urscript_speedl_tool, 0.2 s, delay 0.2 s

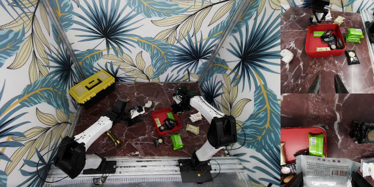R 302 786 461, -3 98 18, 96 -2 27, 73. L 19 722 361, 83 55 14, 18 -2 -98, 22. Camera 895, 2 78 62, 100 -2 0

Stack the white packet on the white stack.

speedl(in_tool([-0.051, 0.134, -0.011, 0.00, -0.02, -0.01]), a=5) # right
rq_move(44) # right
speedl(in_tool([0.000, 0.000, 0.000, 0.00, 0.00, 0.00]), a=5) # left
rq_move(189) # left
